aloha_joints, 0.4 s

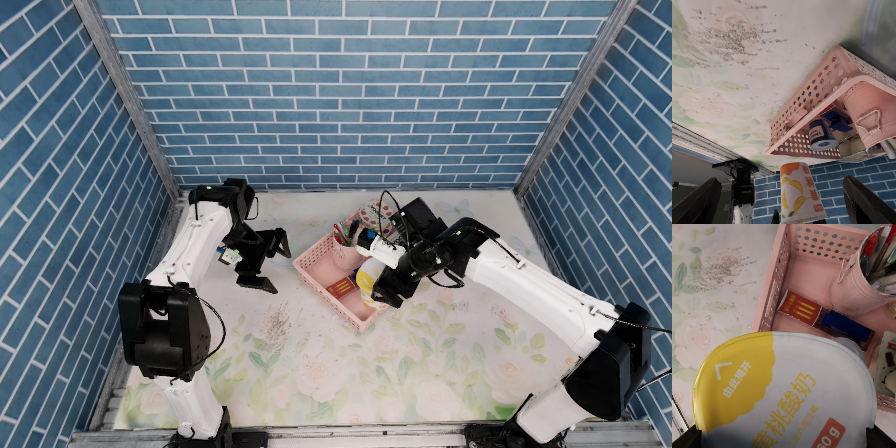R joints 40 92 86 -58 -9 -18, 284 -47 202, 22 38 -90, 85 -53 -1, 85. L joints -6 103 95 -81 29 -78, 322 187 183, -6 -49 -87, 95 -29 10, 89. Camera -115 77 874, 64 -2 -77, -2 -100 1
[-0.098, 1.805, 1.657, -1.421, 0.513, -1.364, 0.97, 0.694, 1.604, 1.499, -1.020, -0.154, -0.314, 0.92]

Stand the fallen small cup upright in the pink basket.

[-0.089, 1.785, 1.656, -1.467, 0.539, -1.294, 0.97, 0.716, 1.695, 1.550, -0.930, -0.140, -0.284, 0.78]
